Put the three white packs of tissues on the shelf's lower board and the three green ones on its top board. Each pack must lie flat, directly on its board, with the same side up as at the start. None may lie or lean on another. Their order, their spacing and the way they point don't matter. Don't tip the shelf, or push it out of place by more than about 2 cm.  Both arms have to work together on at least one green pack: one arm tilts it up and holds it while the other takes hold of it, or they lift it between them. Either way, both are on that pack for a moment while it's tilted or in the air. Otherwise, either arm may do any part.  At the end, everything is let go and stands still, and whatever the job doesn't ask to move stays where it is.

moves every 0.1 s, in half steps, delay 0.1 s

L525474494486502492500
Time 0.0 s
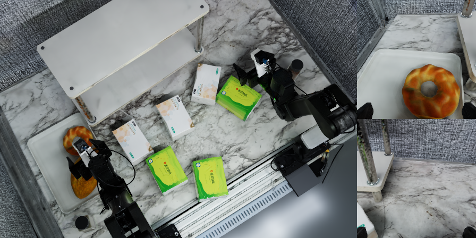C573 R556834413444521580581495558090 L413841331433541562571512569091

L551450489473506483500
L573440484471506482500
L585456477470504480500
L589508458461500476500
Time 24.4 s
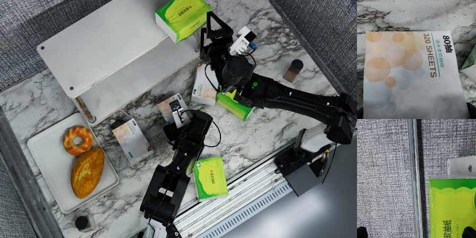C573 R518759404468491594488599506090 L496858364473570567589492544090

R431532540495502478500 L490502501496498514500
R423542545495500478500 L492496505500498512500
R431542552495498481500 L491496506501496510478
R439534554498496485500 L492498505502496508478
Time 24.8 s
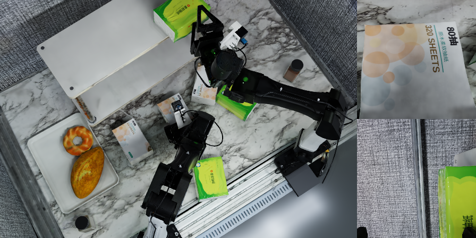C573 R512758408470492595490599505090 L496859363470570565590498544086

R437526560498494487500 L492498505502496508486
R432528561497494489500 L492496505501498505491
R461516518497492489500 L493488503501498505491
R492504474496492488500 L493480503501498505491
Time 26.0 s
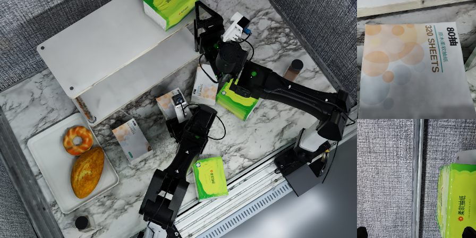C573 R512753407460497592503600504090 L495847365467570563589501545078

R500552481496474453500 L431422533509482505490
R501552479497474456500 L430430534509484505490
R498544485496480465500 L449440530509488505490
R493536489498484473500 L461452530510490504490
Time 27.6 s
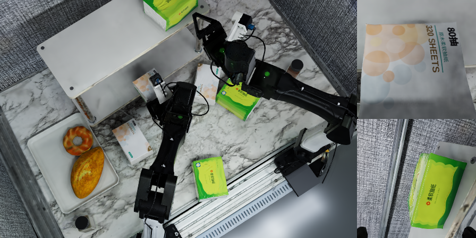C573 R513760404447511584528596505090 L478834376457567560582502557077

L490482513508496502490
L490482513508496502490
L490482513508496502490
L493484512506496501490
L498490508
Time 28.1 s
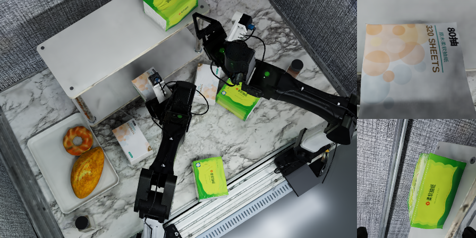C573 R513760404447511584528596505090 L477833377455566561581502558077

L500496504
hold
hold
hold
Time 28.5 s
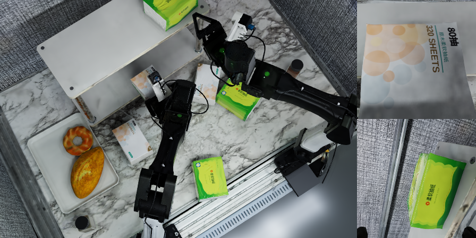C573 R513760404447511584528596505090 L477831378455564562581501559077

R498502499499494490500 L486512522498504499490
R499506497500486481500 L469522547496508495490
R501508498500482474500 L461526560496510495490
R504504493499480471500 L461524568496512495490
R506500487501478472500 L469520570499512495490
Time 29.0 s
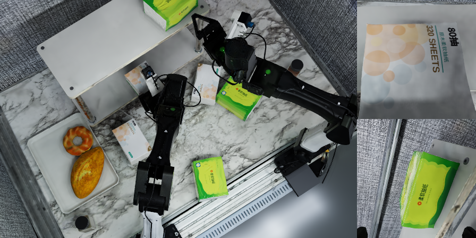C573 R513763405445517582535593505090 L470835384454565560580502560077

R506504483502478471500 L472514577500512496490
R507504485501482475500 L481510558500512496490
R514508481501478472500 L480518551499510495490
R522510479501474468500 L480526551499510495490
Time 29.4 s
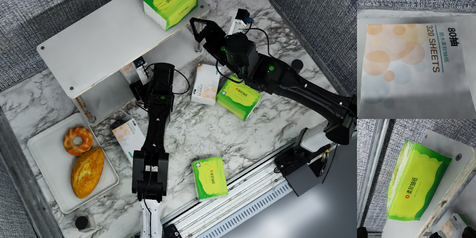C573 R513767404440526576547588507090 L463838395455566560581502559077

R530524474502470462500 L484532553499510495490
R537528466503466460500 L485538544498510496490
R543532461503464460500 L496532526498508496490
R546548460501462456500 L505524515498508496490
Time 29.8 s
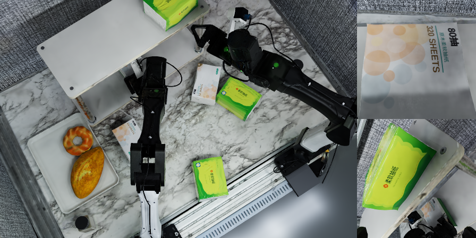C573 R516773403437538568561578512090 L458842402455565561581501558077

R547566458500462453500 L511526505496508495514
R545576457499462452500 L511528502495508497514
R546580455500462453500 L513526498493508496510
R548574457501464456500 L514522497493508496500
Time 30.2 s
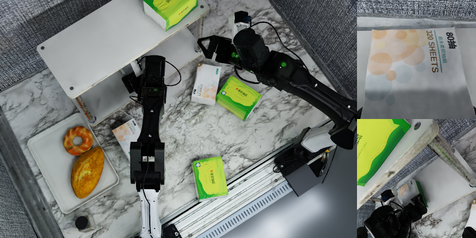C573 R522784400438553557574563522090 L457842404455564562582501558089

R538548465503472469500 L512520496493508496500
R538544465503472469500 L520508486494508494500
R540548466503472469500 L527496475494508494500
R537542471502476473500 L528494473494506494500
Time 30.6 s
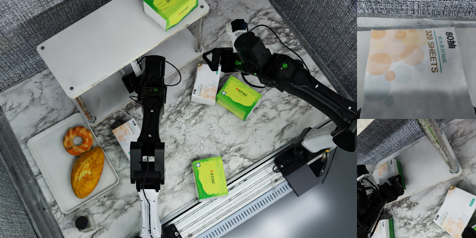C573 R527795396441565548581550532090 L457842403455565562582501557089

R538548469502476473500 L539472456496506495500
R538548469503474472500 L552446442499506495500
R537544471502476473500 L555440440499506495500
R535540474502476473500 L556434436
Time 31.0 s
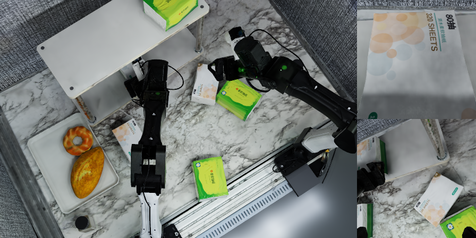C573 R532805393447574542584537540090 L461841398457566561583503556089

R533540476501476475500 L553444432
R535546474502476473500 L553454417
R530532478501482479500 L542468435495500497500
R528532477502480478500 L533474427493498500500
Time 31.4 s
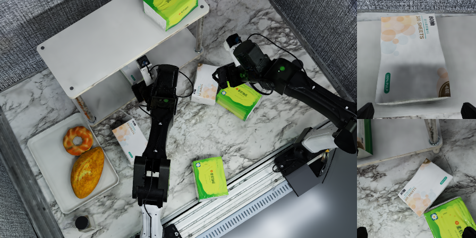C573 R535813390454581536584527548090 L468832391458565563584501555089

R530536478503478476500 L524480414491498504500
R532544478501478472500 L522484403487498506500
R533550476500476469500 L519482397487500506500
R532550478500476469500 L513484395490498505500
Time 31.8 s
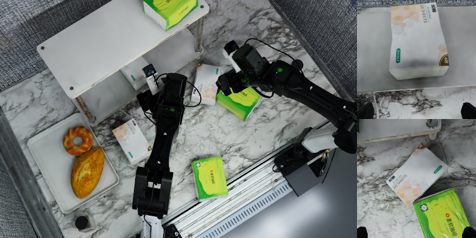C573 R538819388459586532581518556090 L472828381456565561583505555089

R531554479499478467500 L505494393488498504500
R530556481499476464500 L500502392488498504500
R529554483500476465500 L496508392490498505500
R528550482499476467500 L496510395490498505500
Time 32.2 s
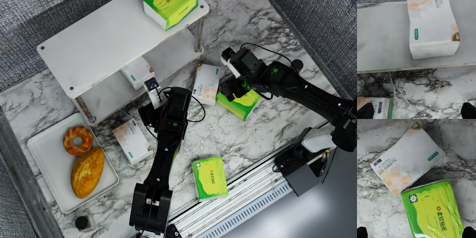C573 R542827386468591528577508563090 L473826367453566559583509555089

R526548481500476465500 L494514395490498505500
R525544482500474465500 L491516396490500505500
R524540484500476465500 L487520398490500505500
R524538484499476464500 L483526398487500506500
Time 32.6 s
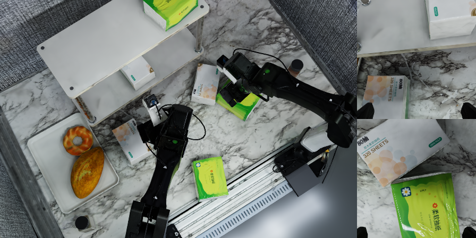C573 R543835384479595524570498571090 L472827353451565557582513556089

R520534486499476464500 L483528405489498507500
R519528488499478467500 L483532410487498506500
R514514492501482472500 L488528427490500505500
R510498495503488483500 L487532445490500505500
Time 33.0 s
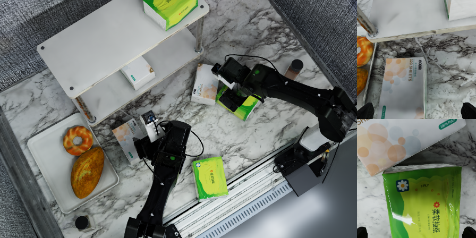C573 R545842383491597521562489578090 L469830341448565555581518556089

R507488497504492490500 L486536458490500505500
R504484498503494495500 L484538465490500505500
R504484498501496494500 L486534470491500504500
R504486498501496494500 L487526476492502505500
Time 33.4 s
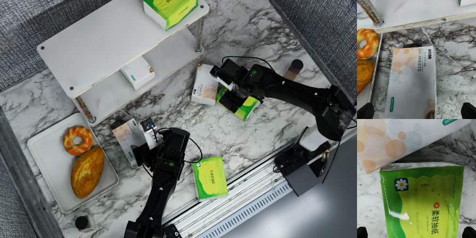C573 R546843383494597522559486579090 L467834337446566553580521556089

R501488498 L486524477493502503500
R504494498 L487524476492502505500
R504498498 L489524477492502505500
L489522477491502504500
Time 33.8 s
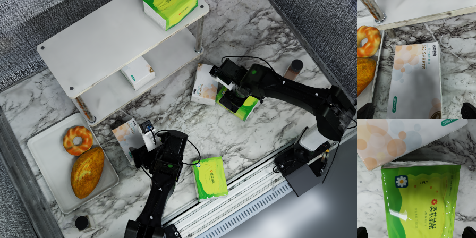C573 R546842382496597522558484580090 L466837336445565552580523555089

L490518478492500502500
L492516479492500502500
L496516479493502500500
L496516479493502500500
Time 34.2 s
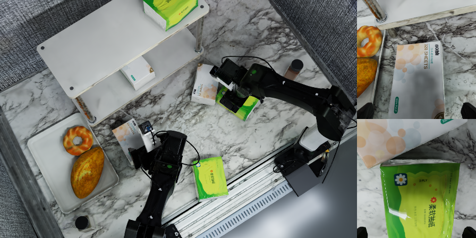C573 R546841382496597522558484580090 L465838335444565552580524556089

L496516479492502502500
L496514479493502500500
L497510482493502500500
L498506487
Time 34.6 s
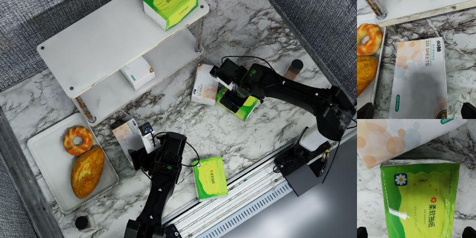C573 R546841382496597522558484580090 L464839334444565551580526555089

L500502493
L500504496
L500506496
L502504497
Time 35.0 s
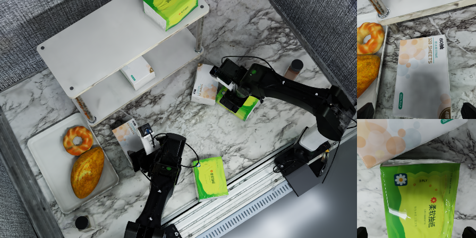C573 R546841382496597522558484580090 L464839333444566550580527554089

L503504499
hold
hold
hold
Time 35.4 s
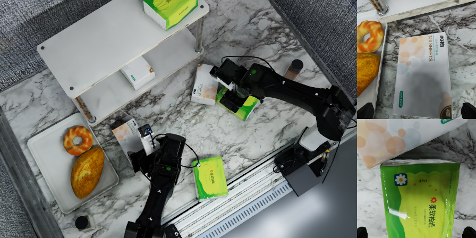C573 R546841382496597522558484580090 L464840333444567550580527554089

hold
R498518499508498495500 L486518519502502501500
R494536499516498489500 L471538536502504501500
R496550500521498485500 L465552546502508501500
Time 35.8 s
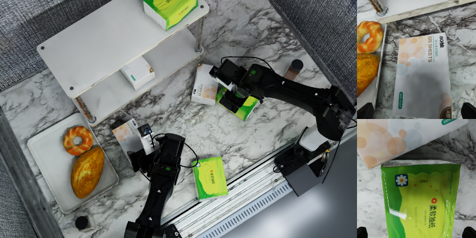C573 R545842382497597523556482581090 L463841333444567550580526554089

R507556504518502485500 L474558547500508500500
R516548512515506491500 L487548548505510499500
R522532525512506496500 L489530540509508496500
R525522532508504498500 L486528522505506496500
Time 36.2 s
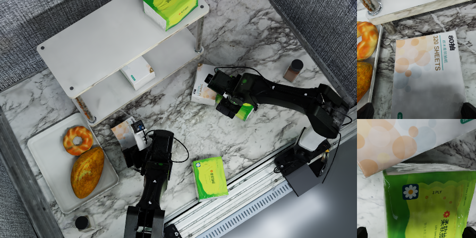C573 R544849381502595530553474580090 L457848339444566550580527554089

R523530528499504502500 L484530504502506492500
R524544522493502503500 L484532495503504488500
R522542514481500512494 L487540487504504482500
R518536509471498517494 L490546482505506477500
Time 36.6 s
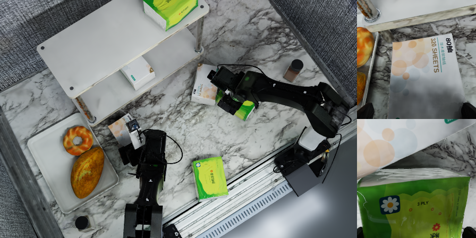C573 R547852386501595530556474579089 L454849341448565556581518555089

R518516513464498525500 L495554481504506474500
R519506507457496528500 L500560481505506473500
R518502502451494531500 L504556482499506478500
R520502494445492532500 L508552479493506484500
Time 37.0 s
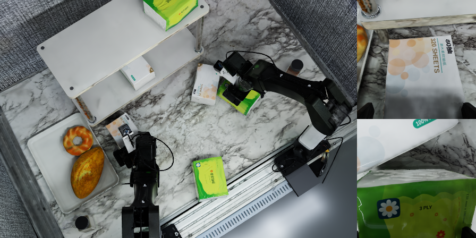C573 R549852392489598519560491580085 L452851342456563564583502555089

R520506491443490531500 L511550478487504490478
R521508489443490531500 L512550477484504492479
R522510487443488531500 L508550475480502495488
R522512487445488532500 L509550473479502496500
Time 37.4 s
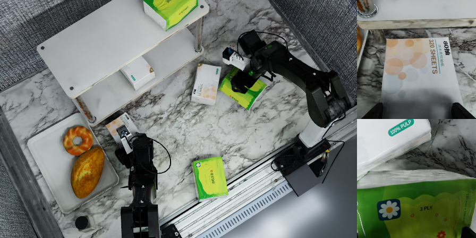C573 R552850397473596498559518579085 L452852342459562567584497554069

R523516486444490534500 L509534473479502496500
R523518486444490534500 L509520473479502496500
R524516487452490525500 L508490475480502495500
R526516488462490516500 L508462475482502496500
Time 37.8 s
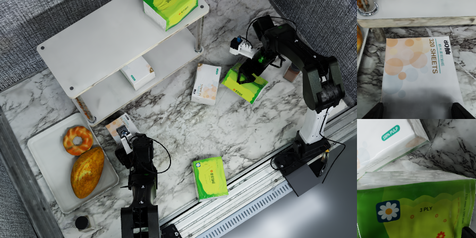C573 R555849402456587477552545572085 L452852341459564565584498554069

R521516480474492508500 L508466484486502496500
R527510486489492498506 L506450509494500499500
R532502494499492490506 L506444525497496501500
R533500499501496487500 L505444531
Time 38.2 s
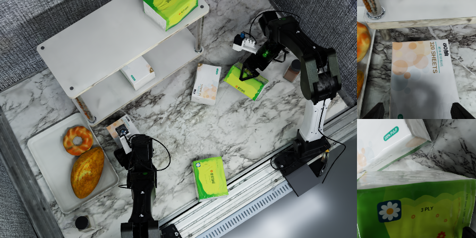C573 R556849404452582469547554570088 L452845340460568562584501554069

R536490506509498482500 L500440547503494502500
R536482510515500479500 L496446556503492502500
R533478511518500478500 L494458555503492502500
R528472508527500475500 L488468565502492504500
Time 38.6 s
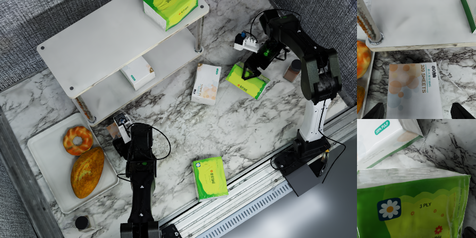C573 R559849405458586472549548573090 L452836347459567562583500555069

R520472503531502472500 L481478570502492504500
R514476497528502477500 L478484566502492504500
R507490488528504477500 L485488544505494503500
R508506486529506476500 L487492520503494502500
